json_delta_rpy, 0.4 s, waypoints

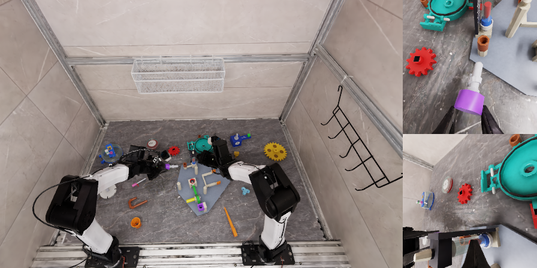R 413 -38 92, 54 65 -53, 12 -68 -72, 0. L 368 137 64, 38 -57 -73, -89 -44 -12, 28. Camera -104 -50 896, 64 0 -77, -2 -100 -1

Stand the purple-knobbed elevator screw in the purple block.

{"right": {"position": {"x": -2.9, "y": -6.2, "z": 8.2}, "rotation": {"roll": 0.3, "pitch": -1.0, "yaw": 0.1}}, "left": {"position": {"x": -46.4, "y": -26.8, "z": 47.3}, "rotation": {"roll": 19.8, "pitch": -3.2, "yaw": -21.4}, "grip": 0.20}}
